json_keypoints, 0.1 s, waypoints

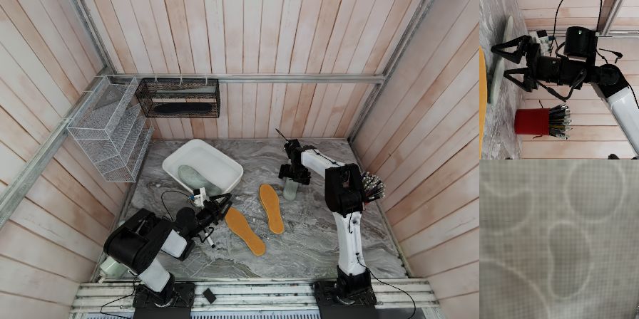R 467 -208 14, 16 -5 -99, -31 -95 0, 92. L 290 90 153, 66 -75 -2, 2 -1 100, 52. Camera -122 49 892, 64 0 -77, -1 -100 0
{"right": {"points": [447.3, -201.6, 132.0, 484.2, -154.6, 13.8, 449.7, -261.3, 13.8]}, "left": {"points": [210.6, 180.0, 154.7, 290.6, 89.7, 188.4, 289.3, 90.3, 116.6]}}

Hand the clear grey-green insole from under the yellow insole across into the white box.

{"right": {"points": [443.4, -201.2, 115.1, 479.9, -156.2, -3.1, 447.6, -259.8, -2.7]}, "left": {"points": [210.7, 180.0, 155.0, 291.2, 89.9, 188.6, 289.6, 90.7, 116.1]}}
